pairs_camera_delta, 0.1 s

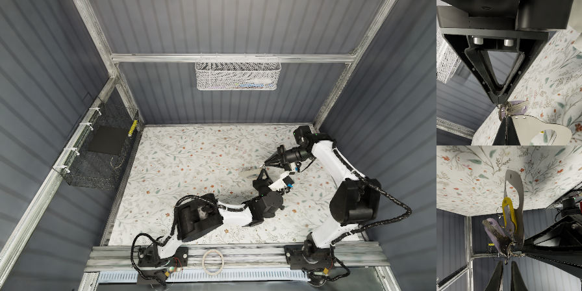R 218 79 813, -83 34 45, -7 73 -68, 9. L 199 114 811, 8 -77 63, 57 55 60, 2. Camera 900, 0 -61 -79

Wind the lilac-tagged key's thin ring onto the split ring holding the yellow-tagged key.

R: position x=+0 y=+0 z=+0 rotation rx=-0.3 ry=+0.0 rz=-0.1 grip=-9 | L: position x=+0 y=+0 z=+0 rotation rx=+0.0 ry=+0.0 rz=+0.1 grip=-2
